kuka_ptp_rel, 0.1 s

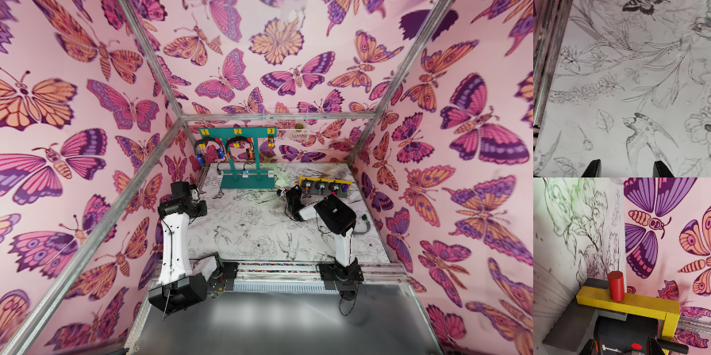R joints 36 119 51 45 50 -75, 451 -132 72, 93 -26 -25, 25 -5 97, 32. L joints 19 62 68 -73 1 4, 218 377 216, 40 11 -91, 26 -97 0, 33. Camera -107 35 872, 63 3 -78, 2 -100 -2

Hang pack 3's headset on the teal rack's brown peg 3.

R: PTP_REL {A1 -0.56, A2 -2.32, A3 -0.97, A4 -1.98, A5 -0.64, A6 1.05}
R: GRIP(31.7)
L: GRIP(34.3)
